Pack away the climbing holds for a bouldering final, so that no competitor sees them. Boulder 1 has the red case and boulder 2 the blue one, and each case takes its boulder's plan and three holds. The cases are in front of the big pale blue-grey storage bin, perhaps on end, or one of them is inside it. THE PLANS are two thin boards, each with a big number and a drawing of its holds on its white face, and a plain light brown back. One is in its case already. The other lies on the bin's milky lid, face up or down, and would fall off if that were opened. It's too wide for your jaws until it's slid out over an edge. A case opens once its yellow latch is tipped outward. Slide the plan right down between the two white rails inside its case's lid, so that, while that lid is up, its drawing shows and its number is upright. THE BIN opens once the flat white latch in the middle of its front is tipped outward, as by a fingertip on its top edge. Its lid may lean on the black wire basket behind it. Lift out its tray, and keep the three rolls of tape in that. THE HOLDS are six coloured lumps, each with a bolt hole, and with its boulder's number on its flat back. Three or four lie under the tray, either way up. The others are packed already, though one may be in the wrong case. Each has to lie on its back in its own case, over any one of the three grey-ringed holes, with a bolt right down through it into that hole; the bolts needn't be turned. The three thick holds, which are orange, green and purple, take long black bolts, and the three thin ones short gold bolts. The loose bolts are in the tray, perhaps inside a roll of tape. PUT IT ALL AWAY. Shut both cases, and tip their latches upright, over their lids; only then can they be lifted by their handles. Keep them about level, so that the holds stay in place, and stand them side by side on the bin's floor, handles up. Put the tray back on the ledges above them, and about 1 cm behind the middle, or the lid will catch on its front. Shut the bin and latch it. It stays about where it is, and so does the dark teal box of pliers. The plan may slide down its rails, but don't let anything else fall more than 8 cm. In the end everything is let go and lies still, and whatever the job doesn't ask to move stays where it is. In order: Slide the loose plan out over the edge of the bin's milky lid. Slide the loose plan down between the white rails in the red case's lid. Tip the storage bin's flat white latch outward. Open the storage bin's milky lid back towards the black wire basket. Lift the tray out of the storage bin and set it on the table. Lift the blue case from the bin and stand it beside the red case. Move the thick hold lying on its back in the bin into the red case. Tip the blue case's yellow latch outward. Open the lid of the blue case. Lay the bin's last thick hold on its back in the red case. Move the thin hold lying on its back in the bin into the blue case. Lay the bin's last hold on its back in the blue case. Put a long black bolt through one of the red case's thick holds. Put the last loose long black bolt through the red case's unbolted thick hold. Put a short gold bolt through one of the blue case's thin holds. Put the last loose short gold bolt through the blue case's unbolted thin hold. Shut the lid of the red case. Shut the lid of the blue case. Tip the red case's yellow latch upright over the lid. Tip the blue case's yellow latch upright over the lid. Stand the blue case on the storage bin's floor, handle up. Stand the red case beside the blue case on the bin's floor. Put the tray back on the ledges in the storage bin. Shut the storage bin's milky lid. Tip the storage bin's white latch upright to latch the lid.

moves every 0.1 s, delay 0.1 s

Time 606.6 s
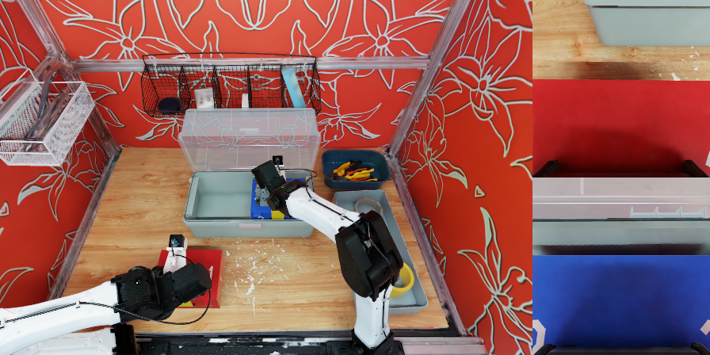C550 R505688395503574568600498498080 L441688329500575566600500500080

R505517500501497503490
R502515499501497503490
R497509498501496503490 L500493503
R495505497501496504490 L501486507
R495505496501497503490 L503479510
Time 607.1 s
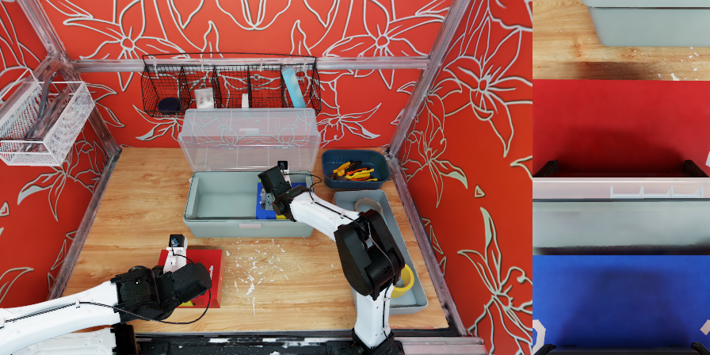C550 R509693395504574568600497498080 L441687329501575566600499500080

R495505496501497503490 L503477512499501502490
R495505496501497503515 L502479511498501503490
R495505496500497503515 L502482511496502504490
R495506495500497503512 L502482510496502503490
R498513489495496501500 L503482510495502502490
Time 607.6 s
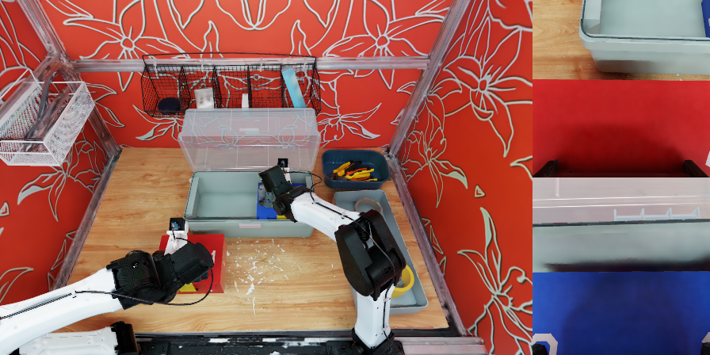C550 R508691398502569572600501497093 L444676335499573568600499502080

R500518486493496499500 L505482511497502501490
R501517488492497498500 L506482512498501500490
R501514490493498498500 L507482513
R501510493495499499500 L507482513499501499490
R501496489496499499500 L510476521500501498490
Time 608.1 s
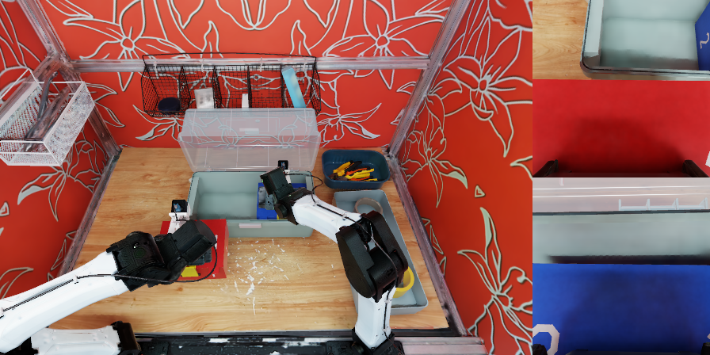C550 R508693396499571571600501500094 L446667341498573568600499504080

R501481486497500499500 L514472528501501497490
R502466482 L518475535500502497490
R500453482 L521481537499503498490
R498453486 L520489530497505498490
R508462482501502500493 L522494530497506498490
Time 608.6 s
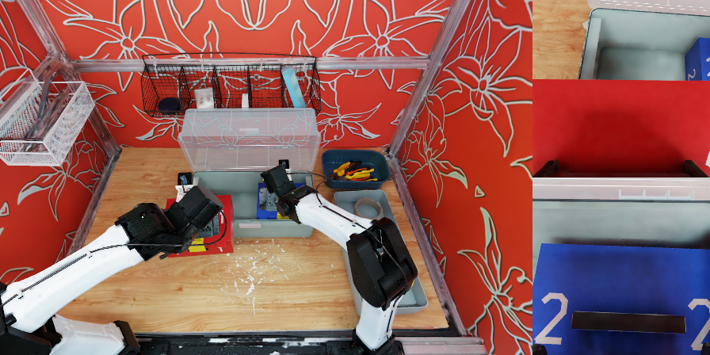C550 R508685390498574568600501502094 L451657353496572569600499507080

R519474475499502499493 L523496531497507498490
R525482472498502498495 L523495531498507497490
R531494471497502498488 L524496533499507497490
R534504472496501498488 L525496533499507496490
R539512472495501497493 L527496536500507496490
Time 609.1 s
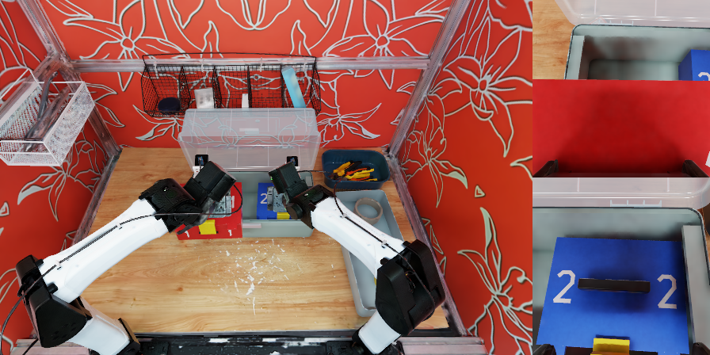C550 R514675380496573568600503503079 L457657365495575566600503505080

R528510481496500497500 L522496527501506495490
R526507482497500498488 L515496516501506494490
R527506481498499498488 L509494506501505494490
R535509476497499498493 L507492504501504494490
R526505483 L507492504501504494490
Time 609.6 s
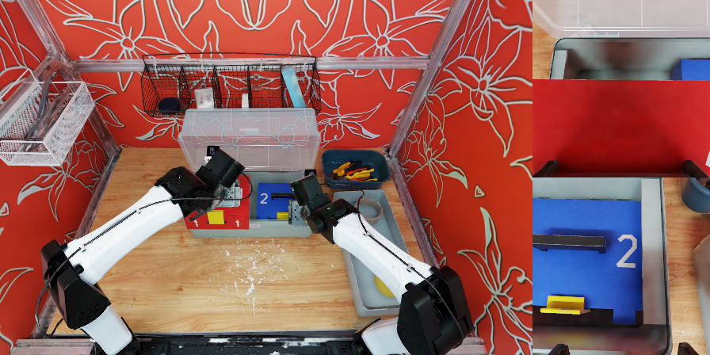C550 R526678370497577564600502502065 L461658372496575566600504502080

R524505483498499498488 L507492504501503494490
R526508481498498498488 L506492503502503495490
R534512475496498497493 L506493503502502496490
R527507481497499498500 L504494501502501497490
R524506482497498498488 L502495500
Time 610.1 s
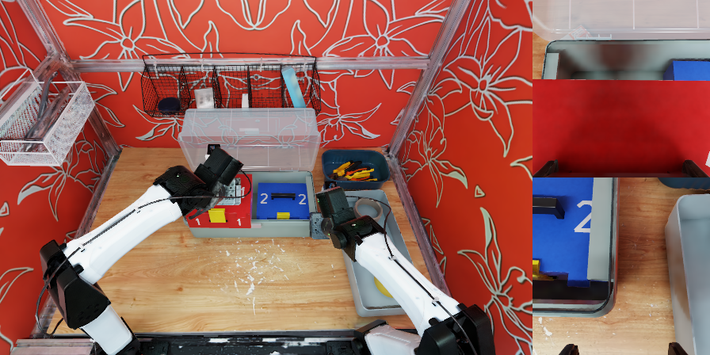C550 R538680361497578562600502502053 L463658373500576565600500499080

R526509480497497498488 L500495500
R534513473496498497494 L499496500
R524509479496498497500 L499496499
R522509481496497498489 L499497499
R522511482495496498489 L499497499
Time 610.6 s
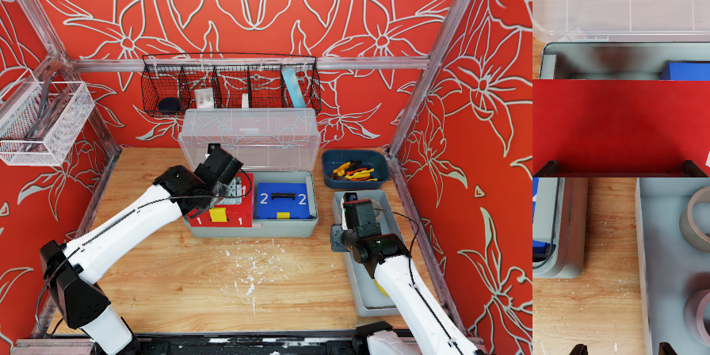C550 R549682354498579561600502501042 L463657373501575566600499499080

R525513480495497498493 L499497499
R520511481496496498500 L499497499
R511508487497496498500 L499498499
R505512494497496499500
R501515499497497499500
